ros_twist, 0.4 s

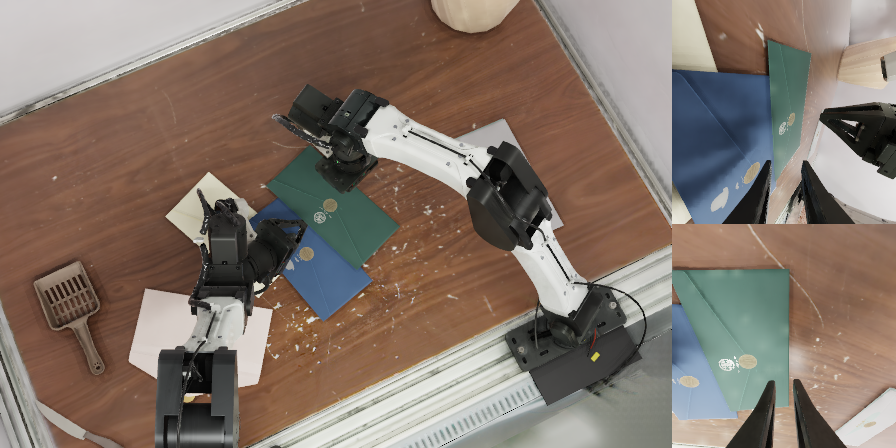R 386 -86 57, 2 -1 -100, 35 -94 2, 20. L 334 37 52, 29 -76 -58, 21 -54 82, 32. Camera -50 149 1398, 26 -13 -96, -43 -90 0

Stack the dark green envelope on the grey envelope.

right_twist: {linear: {x: -0.006, y: -0.004, z: -0.053}, angular: {x: 0.01, y: -0.01, z: 0.02}}
right_gripper: {position: 0.013}
left_twist: {linear: {x: 0.001, y: -0.007, z: -0.005}, angular: {x: 0.00, y: 0.00, z: 0.00}}
left_gripper: {position: 0.033}
